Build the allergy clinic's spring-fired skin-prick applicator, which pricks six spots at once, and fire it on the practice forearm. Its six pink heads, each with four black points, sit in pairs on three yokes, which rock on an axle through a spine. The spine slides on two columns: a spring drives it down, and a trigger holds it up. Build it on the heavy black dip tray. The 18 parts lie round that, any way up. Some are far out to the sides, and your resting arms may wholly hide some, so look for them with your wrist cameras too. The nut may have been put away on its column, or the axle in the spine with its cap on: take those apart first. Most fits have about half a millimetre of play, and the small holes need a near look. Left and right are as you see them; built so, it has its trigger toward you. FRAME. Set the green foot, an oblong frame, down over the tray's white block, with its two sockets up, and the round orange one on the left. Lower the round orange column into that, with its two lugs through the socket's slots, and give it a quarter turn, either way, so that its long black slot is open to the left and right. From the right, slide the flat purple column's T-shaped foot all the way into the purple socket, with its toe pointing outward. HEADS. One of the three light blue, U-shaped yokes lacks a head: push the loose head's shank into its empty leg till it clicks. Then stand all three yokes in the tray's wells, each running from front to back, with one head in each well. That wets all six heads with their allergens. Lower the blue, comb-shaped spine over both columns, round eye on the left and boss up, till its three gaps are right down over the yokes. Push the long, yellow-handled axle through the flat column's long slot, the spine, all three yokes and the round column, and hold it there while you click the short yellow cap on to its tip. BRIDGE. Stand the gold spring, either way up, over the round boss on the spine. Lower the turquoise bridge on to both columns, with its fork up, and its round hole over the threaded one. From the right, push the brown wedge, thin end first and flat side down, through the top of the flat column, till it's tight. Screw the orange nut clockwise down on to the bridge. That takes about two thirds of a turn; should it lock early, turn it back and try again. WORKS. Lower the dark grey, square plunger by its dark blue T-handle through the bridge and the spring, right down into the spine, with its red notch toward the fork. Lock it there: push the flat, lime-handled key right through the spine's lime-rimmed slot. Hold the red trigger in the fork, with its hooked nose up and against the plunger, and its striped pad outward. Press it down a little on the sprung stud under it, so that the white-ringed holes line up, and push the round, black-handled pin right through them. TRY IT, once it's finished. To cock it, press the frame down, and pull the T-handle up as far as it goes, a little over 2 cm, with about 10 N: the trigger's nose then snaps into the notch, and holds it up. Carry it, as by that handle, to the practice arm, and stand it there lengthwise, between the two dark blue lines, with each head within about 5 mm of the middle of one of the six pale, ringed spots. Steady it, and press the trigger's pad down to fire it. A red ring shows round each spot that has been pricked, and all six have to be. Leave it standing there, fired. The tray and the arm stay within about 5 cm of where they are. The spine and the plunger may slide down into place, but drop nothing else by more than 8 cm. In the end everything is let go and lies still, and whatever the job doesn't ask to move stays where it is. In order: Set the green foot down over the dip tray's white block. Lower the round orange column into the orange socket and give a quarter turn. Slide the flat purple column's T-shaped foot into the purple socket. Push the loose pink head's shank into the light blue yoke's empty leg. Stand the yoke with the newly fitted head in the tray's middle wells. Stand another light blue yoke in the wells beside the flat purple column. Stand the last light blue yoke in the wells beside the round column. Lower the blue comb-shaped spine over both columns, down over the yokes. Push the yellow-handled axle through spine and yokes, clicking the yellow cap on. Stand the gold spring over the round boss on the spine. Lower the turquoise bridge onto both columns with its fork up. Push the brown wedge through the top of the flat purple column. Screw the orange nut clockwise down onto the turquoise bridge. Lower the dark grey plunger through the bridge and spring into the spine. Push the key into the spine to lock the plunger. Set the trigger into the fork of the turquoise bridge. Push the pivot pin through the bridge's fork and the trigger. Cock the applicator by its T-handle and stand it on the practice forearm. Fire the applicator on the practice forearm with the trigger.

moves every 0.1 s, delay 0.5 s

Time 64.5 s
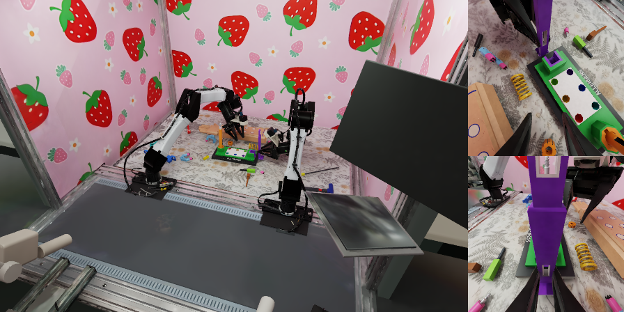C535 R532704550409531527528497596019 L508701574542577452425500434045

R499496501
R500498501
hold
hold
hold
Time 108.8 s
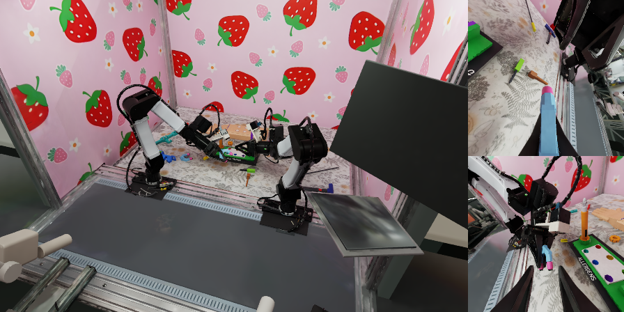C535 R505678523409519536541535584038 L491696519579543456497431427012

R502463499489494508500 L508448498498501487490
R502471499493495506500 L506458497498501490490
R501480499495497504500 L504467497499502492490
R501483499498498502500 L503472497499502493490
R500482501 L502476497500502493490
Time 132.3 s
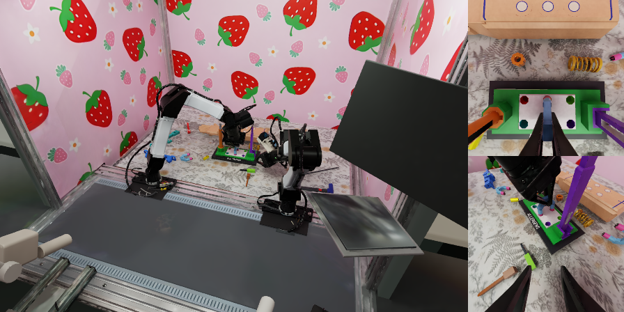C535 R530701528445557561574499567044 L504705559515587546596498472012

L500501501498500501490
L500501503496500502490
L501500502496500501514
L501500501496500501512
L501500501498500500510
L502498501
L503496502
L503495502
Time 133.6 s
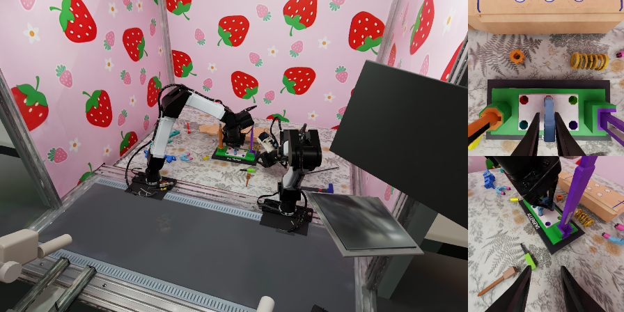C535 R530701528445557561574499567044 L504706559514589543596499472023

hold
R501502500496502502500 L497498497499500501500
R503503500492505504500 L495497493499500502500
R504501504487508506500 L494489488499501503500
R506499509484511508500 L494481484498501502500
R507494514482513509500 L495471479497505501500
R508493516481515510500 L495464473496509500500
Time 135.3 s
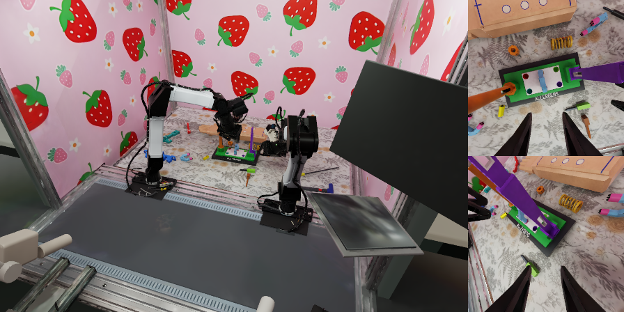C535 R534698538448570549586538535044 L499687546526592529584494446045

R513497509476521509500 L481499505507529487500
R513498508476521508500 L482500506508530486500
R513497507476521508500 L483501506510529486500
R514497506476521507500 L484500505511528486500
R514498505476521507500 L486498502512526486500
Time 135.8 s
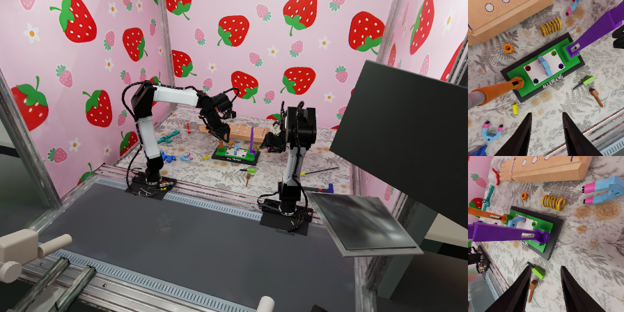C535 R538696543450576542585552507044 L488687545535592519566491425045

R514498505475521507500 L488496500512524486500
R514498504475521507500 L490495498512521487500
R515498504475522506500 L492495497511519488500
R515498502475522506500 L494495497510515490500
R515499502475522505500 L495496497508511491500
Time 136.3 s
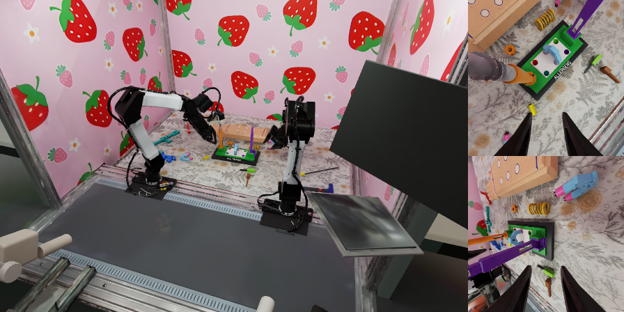C535 R542694548451580534577558474044 L474690549548587513543490410045

R515500502475522505500 L500496497506508493500
R515501502475522505500 L503495497504505494500
R516502502475522505500 L506495497503504494500
R516503503475522504500 L506495498502503494500
R516505505475521504500 L505496498502503495500
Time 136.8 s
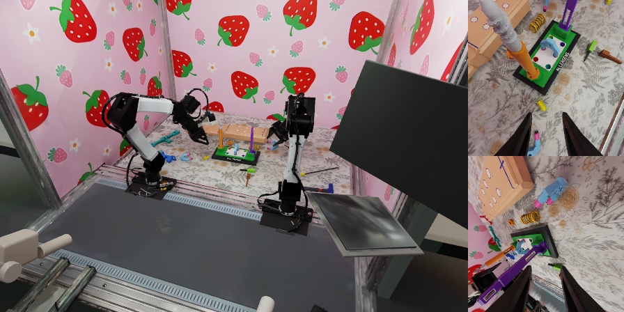C535 R547692552452584524561552439044 L466691550558581512524497403045

R515507506475521504500 L505496498502502495500
R515512509475521504500 L504496499502502496500
R515515510475521503500 L503497499501501497500
R514519513476520503500 L503498500
R514522515476519502500
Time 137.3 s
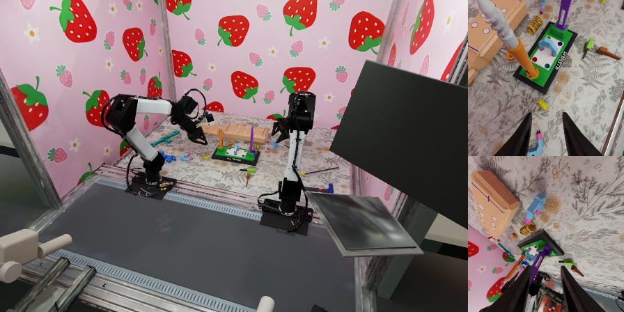C535 R552691557452586517542539418044 L466691550559580512521498402045

R512523514479516502500
R510523511482513501500
R508520505484511501500
R507515501487509501500
R506513501489506501500
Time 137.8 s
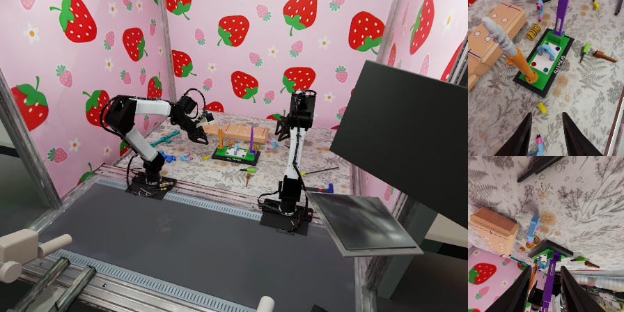C535 R557696566451587507518519403044 L467690550563577512519499402045

R506512500491505500500
R505513500492504500500
R505513498492503500500
R505513499492503500500
R504513500493502500500
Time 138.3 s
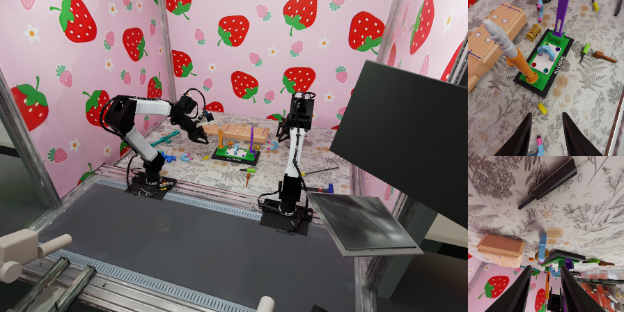C535 R559701572451587503508508401044 L467690550563577512519499402045

R504513499493502500500
R503511496493502500500
R503510494493502500500
R503508493493502500500
R504508493493501500500
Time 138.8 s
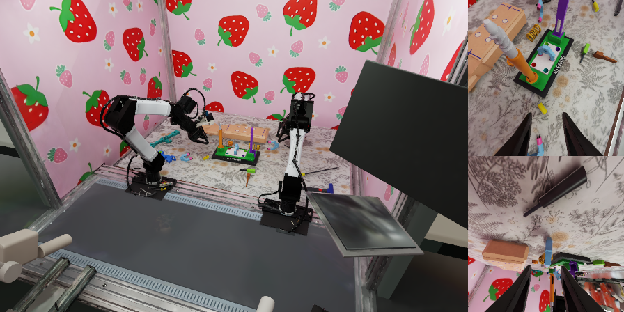C535 R560704575451587503505506400044 L467690550563577512519499402045

R504508493494501500500
R503509493494501500500
R502508492494501501500
R502506494496501501500
R502503496
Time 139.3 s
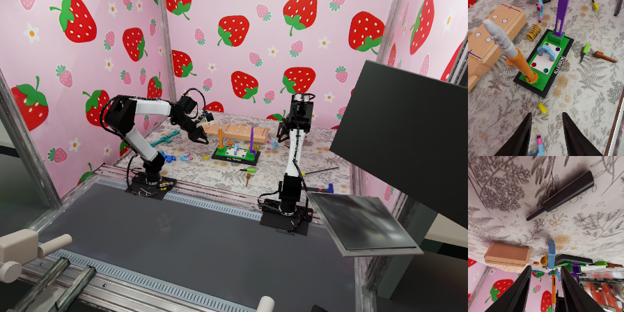C535 R560705576451587503504506400044 L467690550563577512519499402045

R502500499
hold
hold
hold
hold
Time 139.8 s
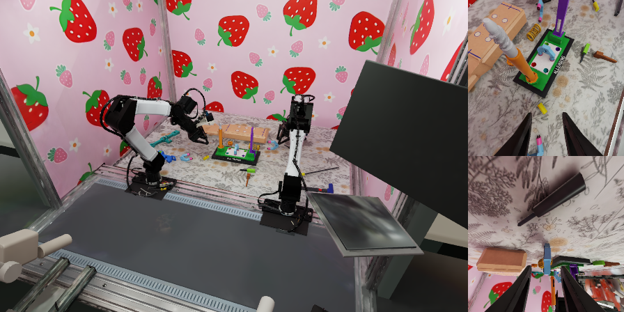C535 R560707575450587498504500400044 L467690550563577512520499402045

R500502504501501500500
R500504508503501499500
R498510507503501499500
R495515506503501499500
R495512505
R495507506503500499500
R495503508504500499500
R493505505503499500500
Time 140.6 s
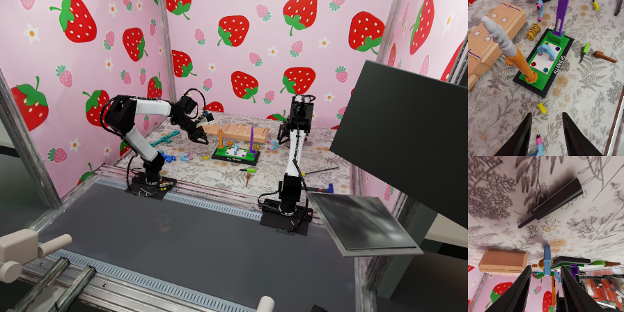C535 R561707575450587499502501400044 L467690550563577512520499402045

R492505503
R491504503
R491503502502498500500
R491501502
R492498503
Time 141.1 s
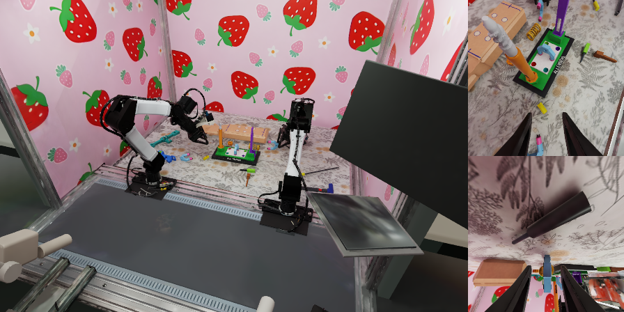C535 R560713574450587499500499400044 L467690550563577512520499402045

R493497503
R495494505503499500500
R496492506504499500500
R496492506504499500500
R495492506504499500500
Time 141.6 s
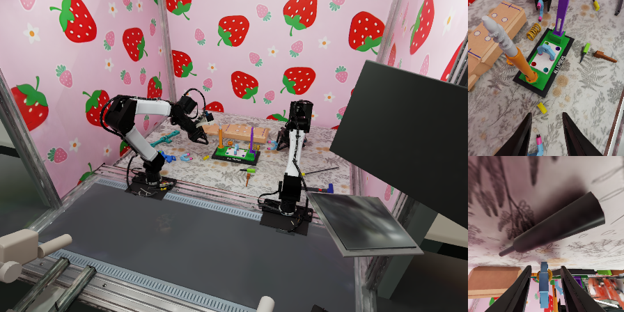C535 R559716573450587497501497400044 L467690550563577512520499402045

R496492506503499500500
R497492505503499500500
R499492504
R500493503
R500494503
R500494503
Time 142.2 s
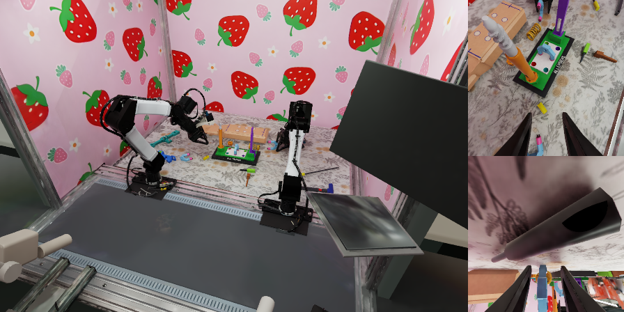C535 R558717573450587497502497400044 L467690550563577512520499402045

R500496502
R500498501
hold
hold
R500501500500500500460
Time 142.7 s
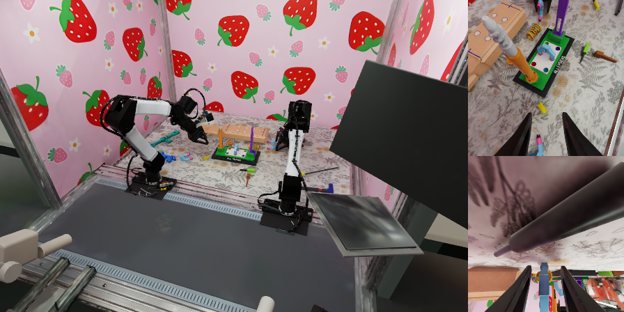C535 R558716574450587498502499400044 L467690550563577512520499402045

R500501500500500500460
R500501500500500500476
R500501499500500500489
R500501499500500500489
R500501499499500500489
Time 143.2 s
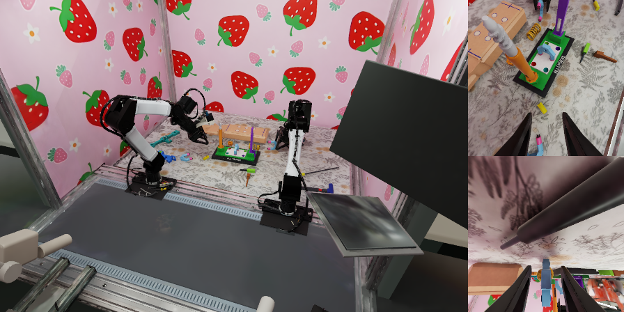C535 R557715574450587499502500400024 L467690550563577512520499402045

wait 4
R499496496
R499492494497500501490
R500483495498499500490
R501474497500498498490
R502467497504495494490
R502465492507492491490
R499464482508488487490
R496466474509485485490
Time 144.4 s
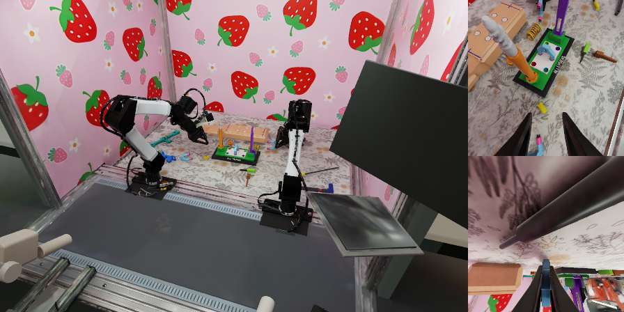C535 R557714574450587498502498400011 L467690550563577512520499402045

R494471470508483483490
R496476472510482482490
R497479477511482480490
R498481478512482480490
R498481482513482479490
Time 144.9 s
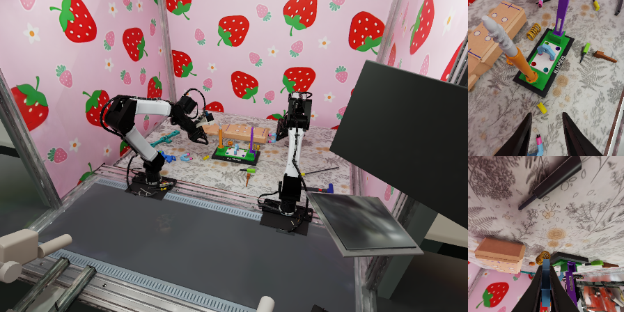C535 R556699570458591502511507401011 L467690550563577512520499402045

R498482484514482479490
R497483486514483478490
R497484487515483478490
R497485489515484478490
R497485492517485478490
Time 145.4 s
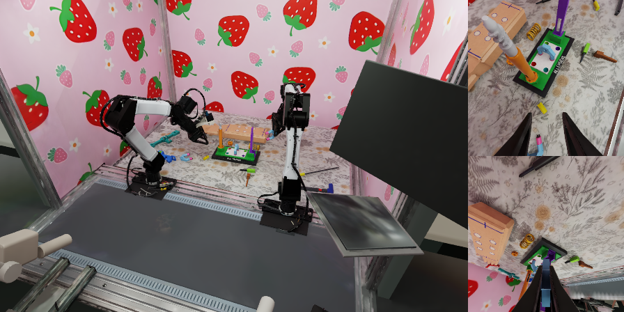C535 R551686559475597507535515407011 L467690550563577512520499402045

R496486494517486478490
R495487496518487478490
R494488498519488478490
R493489499520489478490
R491489501521490478490
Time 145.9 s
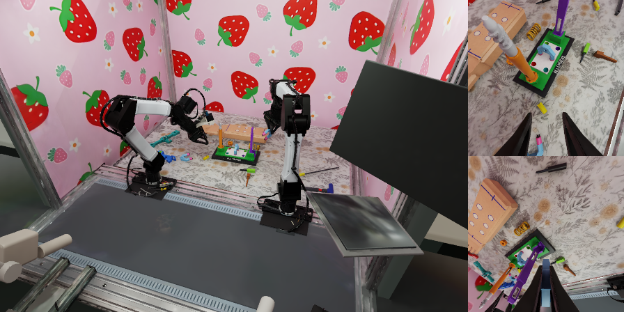C535 R545678550492598518556519420011 L467690550563577512520499402045

R489489503523491479490
R487491506524492479490
R485491507525493480490
R481493511527494481490
R478494514528494483490
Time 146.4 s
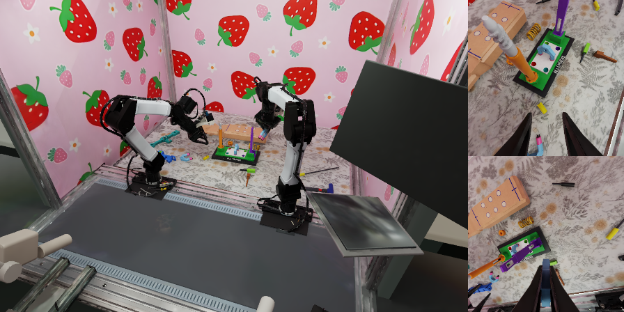C535 R537672542509592538577518439011 L467690550563577512520499402045

R474497521529495485490
R471499527531495487490
R472505534529496489490
R475513538526497490490
R481511535521499492490
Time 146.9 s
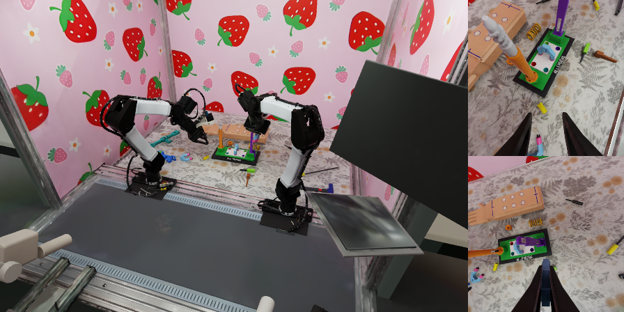C535 R528672538517579559589513457011 L467690550563577512520499402045

R487513536518500494490
R490514538516501495490
R494514533514502496490
R499518530511503496490
R503516528510504496490
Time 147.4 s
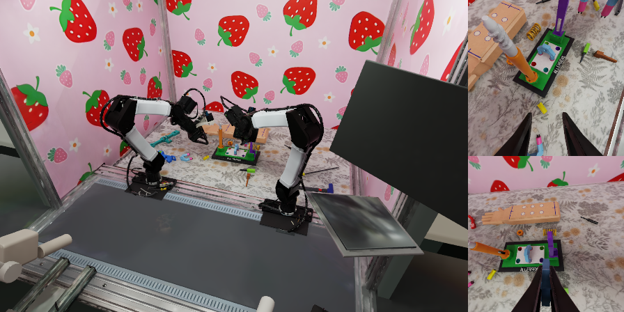C535 R516680545519559579596506472011 L467690550563577512520499402045

R505515526509504497490
R506517519508504497490
R506516513506504497490
R506513510506504498490
R507512509505505498490
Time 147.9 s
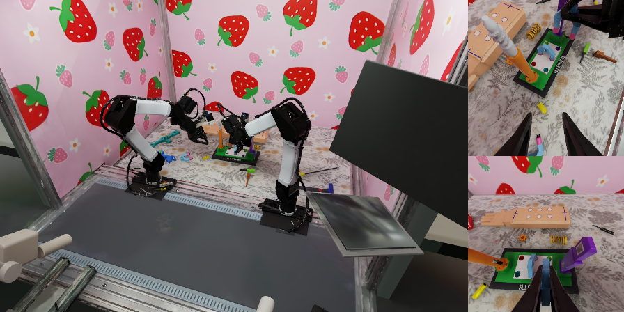C535 R512687553519551584597504476011 L467690550563577512520499402045

R508509507505505498490
R508509506504505498490
R509510504503504497490
R510511503502504497490
R510513502502504496490
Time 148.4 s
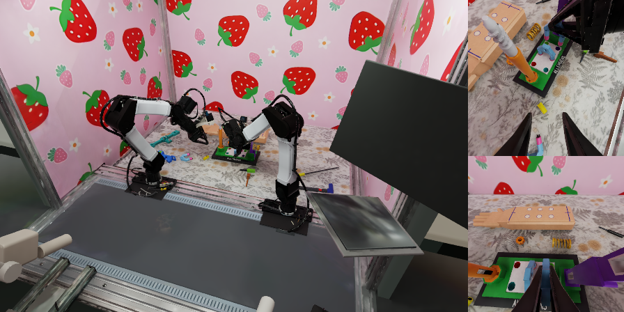C535 R512694557520548585597502476011 L467690550563577512520499402045

R509512503502504497490
R508510503503504497490
R508507504503504498490
R508505504503505498490
R508504504503505498490
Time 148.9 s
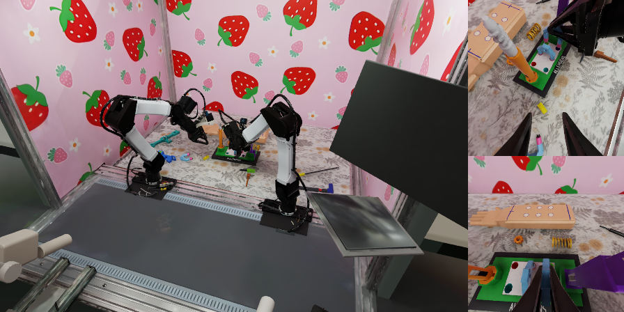C535 R512696557520548585597502476011 L467690550563577512520499402045

R508505504503504498490
R508504504503504498490
R507504503503504498490
R504501502502503499490
R502499501
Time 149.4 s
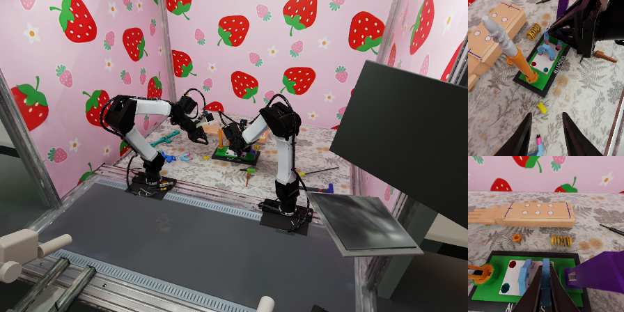C535 R513697557521548585597501476011 L467690550563577512520499402045

hold
hold
hold
hold
hold
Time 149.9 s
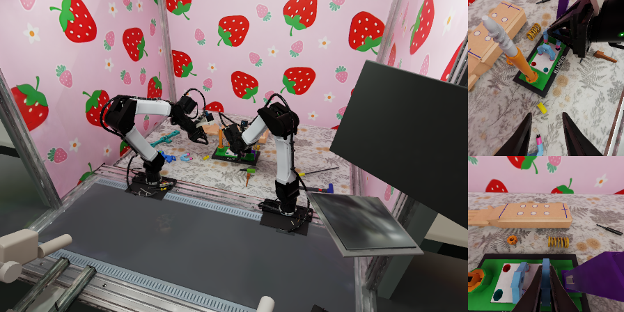C535 R514699558525546585596499472011 L467690550563577512520499402045

R499502499497499500490
R499503498495499501490
R499504498495499501490
R497503500496499502490
R495500501498499503490
R494500501499498503490
R494500502499498503490
R494500502499498503490
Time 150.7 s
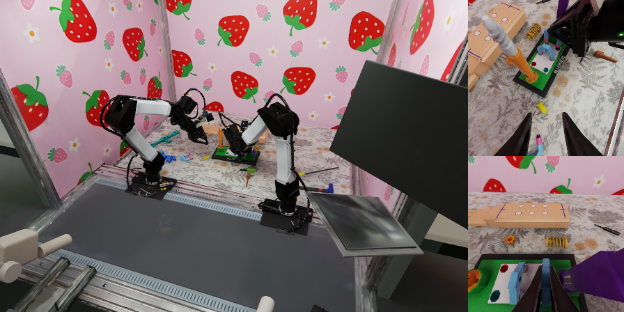C535 R516700558526547584596497471011 L467690550563577512520499402045

R494500502499498503490
R494500502499498503490
R494500502499498503490
R494501502499498503490
R493501502499498502490
R494501502
R494501502
R494501502
R494502502
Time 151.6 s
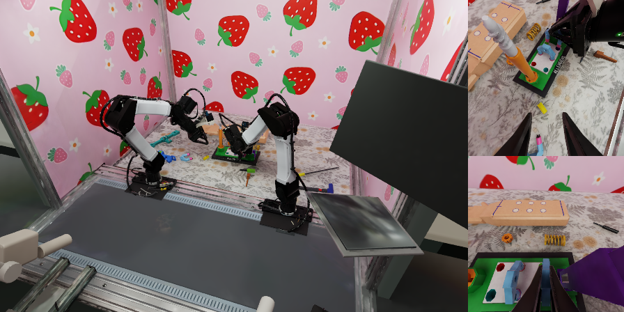C535 R516700557527548583596497471011 L467690550563577512520499402045

R494502501
R495502501
R495502501
R496502502
R495502502
R495503502
R495503501
R495503501
R495503502
R496505502
R496507502
R495507502
R495507502
R495506502
R495506502
R495507502
R495507502
R495506502
R495507502
R498502500500500501490
R501497499499500499490
R498494500499500501490
R495492502500499503490
R495492501501499503490
R496492501502499503490
R497492501502500503490
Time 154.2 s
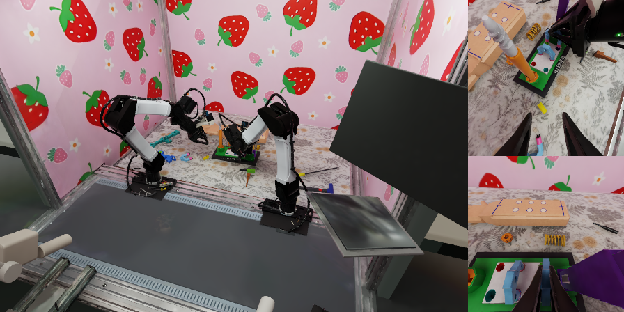C535 R516700558527549583596496471011 L467690550563577512520499402045

R497492501502500503490
R497492501502500503490
R497492501502500503490
R498492501502500503490
R498492501502500503490
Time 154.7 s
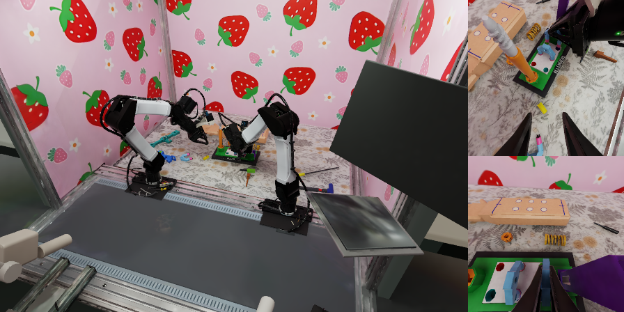C535 R516700558527550582596495472011 L467690550563577512520499402045

R498492501502500502490
R500495501
R503498499
R504500499
R504500499
R504500499
R504500499
R503500499
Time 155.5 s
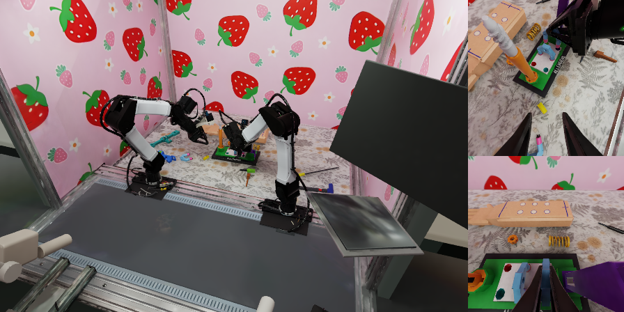C535 R514699559523550583596501473011 L467690550563577512520499402045

R503500499
R502501498
R501501498
R501502499
R501502499
R501502499
R501502499
R501502499
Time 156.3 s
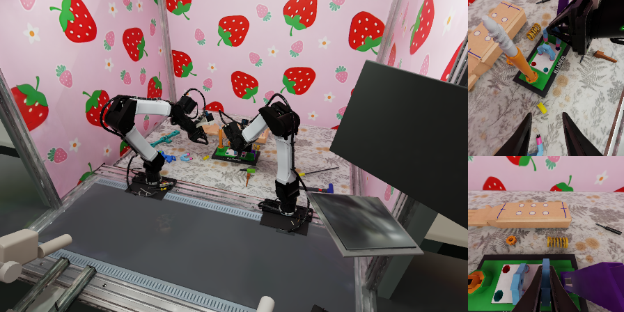C535 R515698559525549583596499472011 L467690550563577512520499402045

R501502499
R500501498
R498501498499499500490
R497503498
R498505499
R498507499
R499509499
R499509499
R498509500
R498508500
